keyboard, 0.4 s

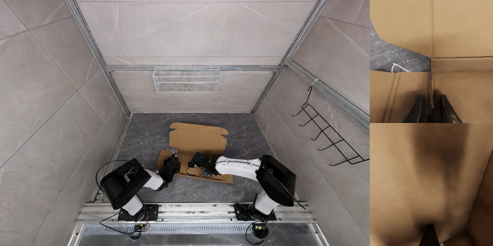R 145 786 292, 10 92 39, 14 -40 91, 0. L -66 780 348, 13 54 83, 98 3 -17, 22. Camera 801, 0 76 65, 100 0 0

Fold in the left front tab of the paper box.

L> a12 r38 s49 k6 e1 l1 x1
